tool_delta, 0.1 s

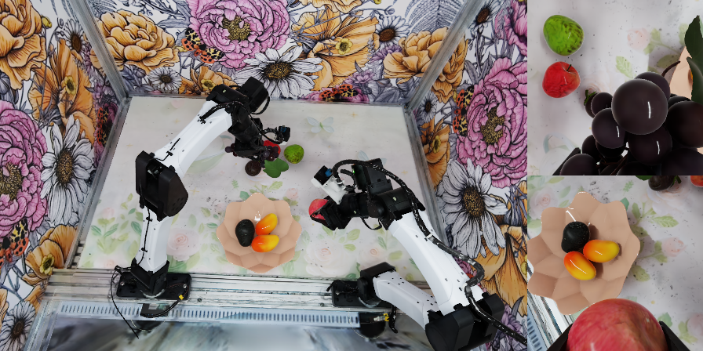R 171 789 366, -59 77 25, 60 21 77, 61. L -2 779 550, 29 95 8, -6 10 -99, 50. Camera 982, 2 86 51, 100 -2 0

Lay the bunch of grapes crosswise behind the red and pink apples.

R500500500500500500477 L491419510518499500459
